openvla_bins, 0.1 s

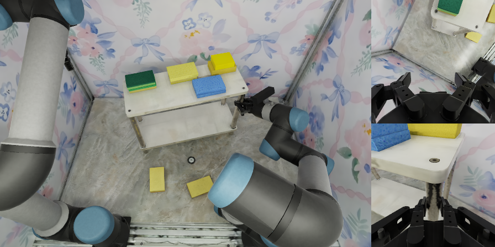R 240 -95 989, -49 -29 82, 82 -49 31, 24. L -406 -216 777, 2 57 82, 50 71 -51, 85. Camera 1034, -2 -57 -82

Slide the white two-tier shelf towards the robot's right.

130 128 128 128 128 128 30 128 128 128 128 128 128 254
